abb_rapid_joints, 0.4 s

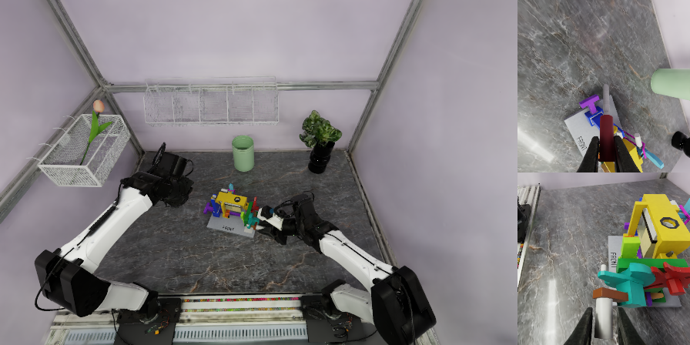R joints 25 67 35 -10 -42 -32, 227 -75 144, 22 84 -50, 97 -25 1, 26. L joints -22 82 78 -56 -11 -78, 340 199 215, 52 -2 -85, 73 -51 45, 12. Camera -117 -55 878, 63 -1 -77, -2 -100 0
T_ROB_R: MoveAbsJ [25.2,66.9,34.6,-10.2,-42.2,-31.6], vmax, fine, tool0;
T_ROB_R: g_MoveTo 25.5;
T_ROB_L: MoveAbsJ [-22.5,82.0,78.2,-55.9,-11.4,-78.4], vmax, fine, tool0;
T_ROB_L: g_MoveTo 12.0;

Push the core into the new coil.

T_ROB_R: g_MoveTo 24.5;
T_ROB_L: MoveAbsJ [-24.8,91.9,98.4,-76.1,5.4,-94.4], vmax, fine, tool0;
T_ROB_L: g_MoveTo 0.0;
